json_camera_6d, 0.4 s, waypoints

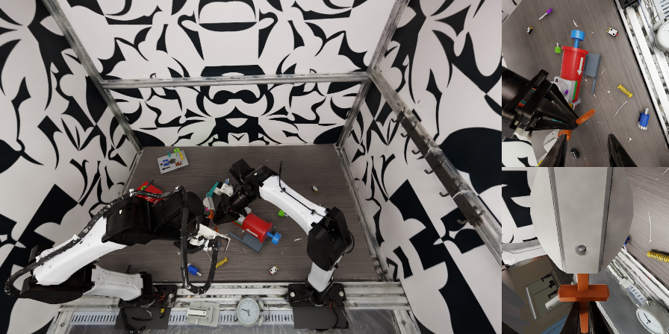R -114 179 732, -73 67 17, 55 42 72, 7. L -119 188 632, 46 32 83, -32 93 -18, 37. Camera 921, -2 -62 -78
{"right": {"position": [-0.114, 0.179, 0.732], "rotation": [-0.410, -0.620, 0.669, 0.550, 0.417, 0.724], "gripper": 0.007}, "left": {"position": [-0.119, 0.188, 0.632], "rotation": [0.830, 0.185, -0.527, -0.322, 0.929, -0.181], "gripper": 0.037}}

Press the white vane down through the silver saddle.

{"right": {"position": [-0.115, 0.180, 0.734], "rotation": [-0.323, -0.539, 0.778, 0.621, 0.499, 0.604], "gripper": 0.000}, "left": {"position": [-0.127, 0.210, 0.661], "rotation": [0.704, 0.682, -0.200, -0.664, 0.731, 0.155], "gripper": 0.037}}
